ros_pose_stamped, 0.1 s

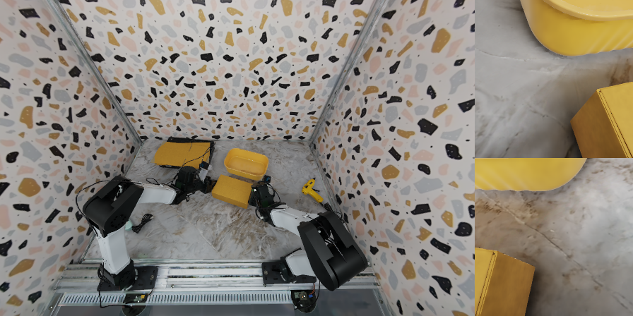R 318 -219 42, 68 2 -73, -19 -96 -20, 52. L 410 14 44, 58 -61 -54, -61 -76 21, 52. Camera -62 -91 791, 64 -3 -77, -3 -100 2
right_pose: {position: {x: 0.3175, y: -0.2189, z: 0.0422}, orientation: {x: -0.922, y: 0.128, z: -0.361, w: 0.059}}
right_gripper: {position: 0.0518}
left_pose: {position: {x: 0.4095, y: 0.0139, z: 0.0444}, orientation: {x: 0.844, y: -0.243, z: 0.412, w: 0.243}}
left_gripper: {position: 0.0520}

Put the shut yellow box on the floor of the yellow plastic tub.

right_pose: {position: {x: 0.3204, y: -0.2085, z: 0.0595}, orientation: {x: -0.918, y: 0.118, z: -0.370, w: 0.084}}
right_gripper: {position: 0.0519}
left_pose: {position: {x: 0.3987, y: 0.0052, z: 0.0577}, orientation: {x: 0.838, y: -0.256, z: 0.410, w: 0.254}}
left_gripper: {position: 0.0524}
